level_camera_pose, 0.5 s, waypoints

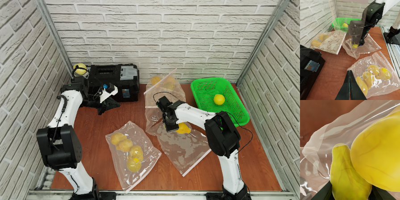R 112 856 506, 1 97 24, 26 23 -94, 53. L -158 647 496, 83 51 21, 26 -2 -97, 0. Camera 887, 0 77 63, 100 0 0
R528714376501597524526523406053 L461662374583551521526498403000

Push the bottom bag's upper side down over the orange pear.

R529698374502597524527523406046 L461662374584551521525498403000
